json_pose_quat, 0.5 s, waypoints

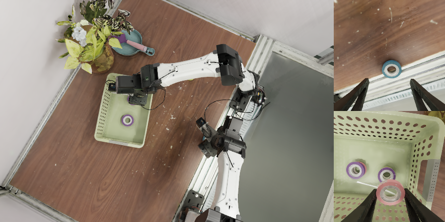R 431 -45 90, 33 11 -94, 38 -93 2, 53. L 56 -17 57, 14 -5 -99, -41 -91 -1, 85. Camera 213 79 942, 8 -14 -99, -89 -45 0
{"right": {"position": [0.431, -0.045, 0.090], "rotation": [0.024, -0.966, -0.191, -0.173], "gripper": 0.053}, "left": {"position": [0.056, -0.017, 0.057], "rotation": [0.010, 0.975, -0.208, 0.074], "gripper": 0.085}}

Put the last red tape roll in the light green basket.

{"right": {"position": [0.441, -0.034, 0.053], "rotation": [0.037, -0.963, -0.196, -0.183], "gripper": 0.012}, "left": {"position": [0.055, -0.021, 0.017], "rotation": [0.009, 0.981, -0.168, 0.095], "gripper": 0.086}}
